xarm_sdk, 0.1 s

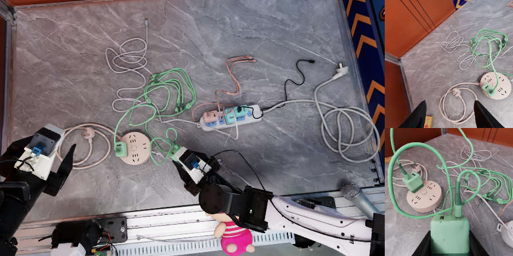R 183 25 106, 65 61 -45, 67 -74 -4, 39. L 225 270 274, 77 -18 -61, -49 -79 -37, 59. Camera 139 5 768, 18 -2 -98, -9 -100 0
right.set_servo_cartesian([183.1, 25.4, 105.8, -175.3, -63.0, 37.6])
right.set_gripper_position(356)
left.set_servo_cartesian([224.9, 270.4, 274.1, -148.8, -44.1, -54.4])
left.set_gripper_position(534)

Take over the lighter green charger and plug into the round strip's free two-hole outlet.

right.set_servo_cartesian([181.7, 46.1, 138.0, -180.5, -73.8, 57.4])
right.set_gripper_position(0)
left.set_servo_cartesian([207.8, 242.6, 270.2, -168.8, -40.3, -32.9])
left.set_gripper_position(542)
